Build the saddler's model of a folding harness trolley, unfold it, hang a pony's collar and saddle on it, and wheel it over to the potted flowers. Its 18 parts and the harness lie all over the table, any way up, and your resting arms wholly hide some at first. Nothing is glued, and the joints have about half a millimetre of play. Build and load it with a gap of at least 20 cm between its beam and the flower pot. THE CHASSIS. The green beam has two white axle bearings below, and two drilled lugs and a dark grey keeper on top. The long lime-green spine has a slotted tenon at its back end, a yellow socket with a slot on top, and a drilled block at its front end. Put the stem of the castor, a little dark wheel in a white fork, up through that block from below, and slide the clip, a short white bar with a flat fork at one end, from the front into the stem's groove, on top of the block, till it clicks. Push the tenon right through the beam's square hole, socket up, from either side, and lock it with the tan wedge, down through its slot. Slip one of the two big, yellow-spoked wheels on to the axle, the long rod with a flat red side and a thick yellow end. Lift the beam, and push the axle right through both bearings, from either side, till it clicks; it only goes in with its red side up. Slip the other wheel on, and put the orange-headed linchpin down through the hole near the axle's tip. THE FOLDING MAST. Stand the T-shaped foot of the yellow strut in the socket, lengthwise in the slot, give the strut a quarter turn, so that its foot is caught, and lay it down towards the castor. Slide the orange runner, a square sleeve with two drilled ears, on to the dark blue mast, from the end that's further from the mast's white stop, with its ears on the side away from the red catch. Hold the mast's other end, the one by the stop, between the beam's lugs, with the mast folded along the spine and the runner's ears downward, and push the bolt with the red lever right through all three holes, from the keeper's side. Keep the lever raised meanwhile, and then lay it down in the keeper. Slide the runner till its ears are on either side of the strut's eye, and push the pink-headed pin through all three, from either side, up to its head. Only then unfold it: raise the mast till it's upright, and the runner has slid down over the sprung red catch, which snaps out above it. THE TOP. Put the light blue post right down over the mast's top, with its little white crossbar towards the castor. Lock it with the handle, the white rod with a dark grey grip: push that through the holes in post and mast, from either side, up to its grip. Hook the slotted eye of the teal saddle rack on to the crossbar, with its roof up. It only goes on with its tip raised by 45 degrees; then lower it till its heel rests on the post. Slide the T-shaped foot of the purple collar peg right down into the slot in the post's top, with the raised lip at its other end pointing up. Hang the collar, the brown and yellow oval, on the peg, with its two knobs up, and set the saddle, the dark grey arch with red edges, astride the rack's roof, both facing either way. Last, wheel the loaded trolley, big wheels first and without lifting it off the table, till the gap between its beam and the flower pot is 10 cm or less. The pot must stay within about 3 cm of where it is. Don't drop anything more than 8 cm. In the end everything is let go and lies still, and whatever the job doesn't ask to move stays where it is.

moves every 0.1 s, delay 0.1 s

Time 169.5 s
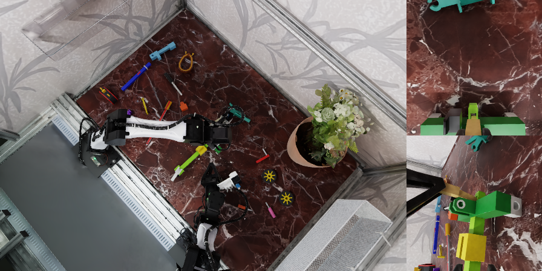C578 R510773275501533595533589469017 L514770306531591526568498427011

L500498500
L500498500
hold
L500499501
L500498501502500501490
L500497501
L500497501
L501498502
L501500501
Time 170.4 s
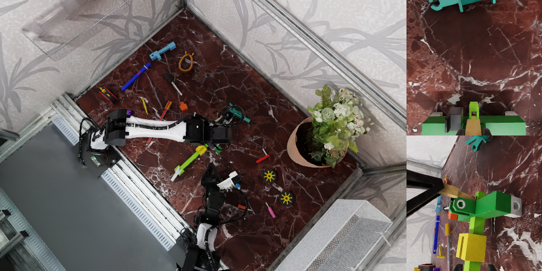C578 R510773275501533595533589469017 L514769306530592526568499427011

L501501501
L501502501
L501503501
L501504501
L501505501
L500506501
L500506501
L500506501
L500506501
L500506501
L500504501
L500503501
